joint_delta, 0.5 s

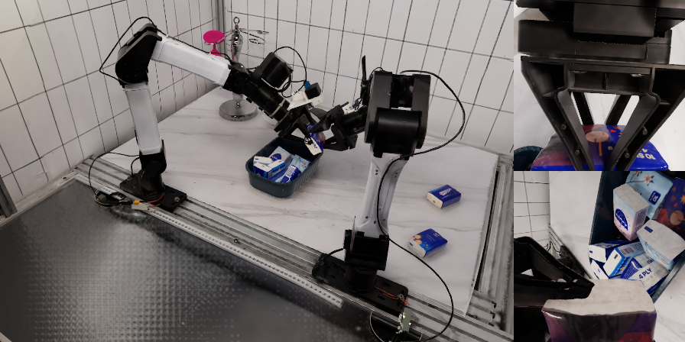R joints 18 92 70 -55 -54 12, 256 -73 173, -15 80 -58, 15 -56 -81, 42. L joints -47 88 61 -12 23 17, 251 -54 182, 21 -79 -58, -97 -26 1, 64. Camera -589 -391 718, 69 41 -59, 52 -86 1

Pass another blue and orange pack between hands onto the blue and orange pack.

R500500500500500501493 L500500500500500500526
